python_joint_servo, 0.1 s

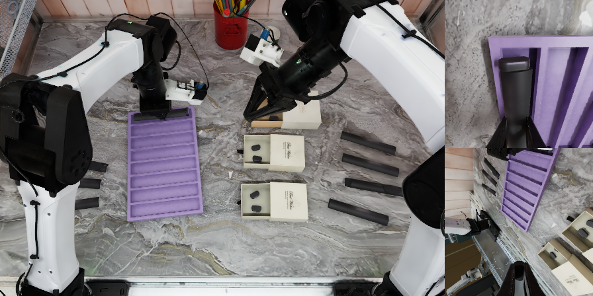R joints 23 117 112 -83 -45 0, 315 -39 201, -27 66 -70, 29 -64 -71, 11. L joints -18 132 108 -67 1 65, 420 167 27, -2 1 -100, -99 -11 2, 20. Camera 29 8 693, 40 1 -92, 0 -100 -1
right.servo_j([0.409, 2.046, 1.960, -1.453, -0.780, 0.001])
right.gripper.move(0.011)
left.servo_j([-0.306, 2.305, 1.882, -1.162, 0.011, 1.141])
left.gripper.move(0.020)

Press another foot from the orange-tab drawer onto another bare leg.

right.gripper.move(0.000)
left.servo_j([-0.306, 2.303, 1.887, -1.167, 0.010, 1.141])
left.gripper.move(0.035)
